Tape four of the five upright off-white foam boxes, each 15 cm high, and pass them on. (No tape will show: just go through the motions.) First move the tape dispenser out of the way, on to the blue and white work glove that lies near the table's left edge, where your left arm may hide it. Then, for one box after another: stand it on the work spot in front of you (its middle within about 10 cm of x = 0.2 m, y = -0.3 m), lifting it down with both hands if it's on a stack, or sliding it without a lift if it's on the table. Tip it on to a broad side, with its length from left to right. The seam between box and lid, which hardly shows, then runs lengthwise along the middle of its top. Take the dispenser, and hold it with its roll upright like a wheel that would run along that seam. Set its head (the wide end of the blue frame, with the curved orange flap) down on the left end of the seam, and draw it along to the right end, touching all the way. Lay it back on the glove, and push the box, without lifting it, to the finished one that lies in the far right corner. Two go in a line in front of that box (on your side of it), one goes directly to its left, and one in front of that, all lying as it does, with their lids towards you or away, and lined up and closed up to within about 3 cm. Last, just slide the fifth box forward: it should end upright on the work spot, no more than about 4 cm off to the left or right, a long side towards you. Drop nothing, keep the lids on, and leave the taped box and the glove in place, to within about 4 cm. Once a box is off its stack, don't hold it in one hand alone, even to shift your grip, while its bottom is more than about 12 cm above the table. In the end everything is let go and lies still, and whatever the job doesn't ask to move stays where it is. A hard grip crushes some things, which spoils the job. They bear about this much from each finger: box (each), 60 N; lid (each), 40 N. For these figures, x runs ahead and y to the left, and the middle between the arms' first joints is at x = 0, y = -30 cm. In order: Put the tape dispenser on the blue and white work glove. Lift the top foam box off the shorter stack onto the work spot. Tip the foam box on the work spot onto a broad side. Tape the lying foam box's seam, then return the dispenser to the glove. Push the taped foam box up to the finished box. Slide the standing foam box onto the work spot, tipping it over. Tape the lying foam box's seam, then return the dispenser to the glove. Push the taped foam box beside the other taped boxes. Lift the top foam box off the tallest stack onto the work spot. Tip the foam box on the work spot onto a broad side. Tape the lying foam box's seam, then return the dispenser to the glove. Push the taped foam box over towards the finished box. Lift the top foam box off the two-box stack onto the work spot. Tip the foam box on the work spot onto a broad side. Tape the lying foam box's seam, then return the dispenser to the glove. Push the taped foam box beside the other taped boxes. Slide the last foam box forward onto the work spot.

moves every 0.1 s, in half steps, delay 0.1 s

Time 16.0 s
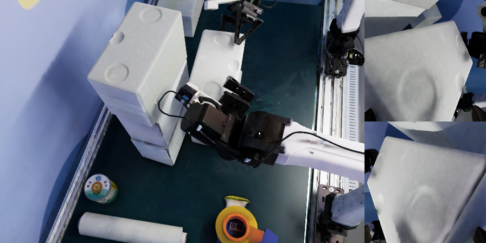C564 R521647380456552427473570566097 L512646339495546589558429540096

R621354426482466540500 L640378516531534523500
R662354424482464540500 L672390510529538520500
R693378423484456531500 L692420504523544509500
R702404422484450524500 L697446501518548498500
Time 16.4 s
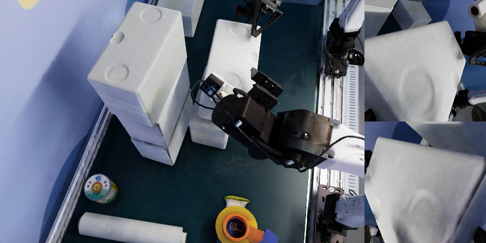C564 R533638378452550428468567567097 L526634337492542590566434537096

R681458424487446513500 L681498506509550487500
R662504426489442505500 L667540513502550480500
R627548432489444498500 L636582521497550476500
R596568435485444498500 L611600527497546476500
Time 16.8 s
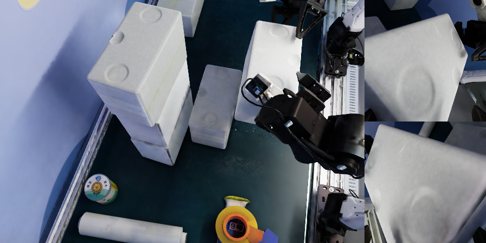C564 R558642374463558427468566568097 L548639333503548588564432535096

R581568437479444504500 L596598529503548482500
R575558436473444510500 L592590530507548489500
R577528435468442518500 L588564527514550496500
R578506432462440522500 L583546526518550503500
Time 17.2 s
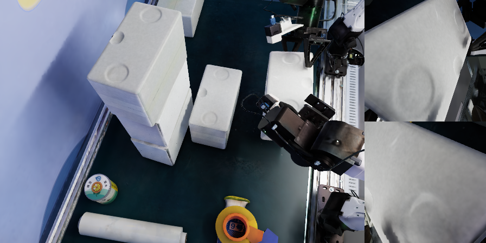C564 R572670373487571430476566571097 L564665332526560575555427540096

R563484434457444522500 L565528528522546505500
R549476436455448522500 L550518530524540504500
R528470442457460518500 L524512530522530505500
R516472450460470516500 L506514529519520504500
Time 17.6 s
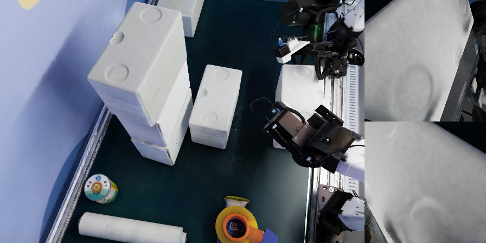C564 R583683372502573432470566569097 L575678330541565564557427537096

R504466455464476514500 L497504528519514504500
R500462460466482514500 L495496527518510505500
R497458462469484515500 L497482528522510505500
R496460464471484514500 L495480529522512505500
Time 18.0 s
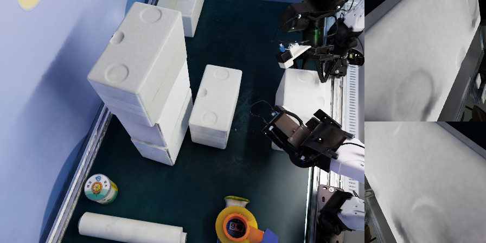C564 R585686372506572431468567567097 L576683329543567561557428539096

R496460464471484514500 L495480529522512505500
R498460463471484514500 L495480529522512505500
R496460464471484514500 L496480531522510505500
R496460464471484514500 L496480531522510505500
R496460464471484514500 L495480529522510505500
R496460464471484514500 L495480529522510505500
R498460463471484514500 L495480529522510505500
R498460463471484514500 L495480529522510505500
R498470489480496506500 L495490508512504504500
R500480514490506499500 L493500485499500503500
R507488522492506498500 L498506478497500502500
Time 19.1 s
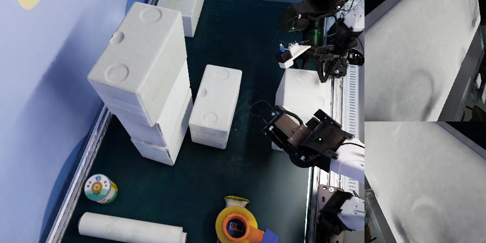C564 R585685372506572430469568567097 L576683329543567561558428539096

R516494525493504497500 L505512471494502502500
R545510514493490497500 L528524466497512499500
R565520506492478498500 L548536463499522498500
R569522501488474500500 L553538464501526497500
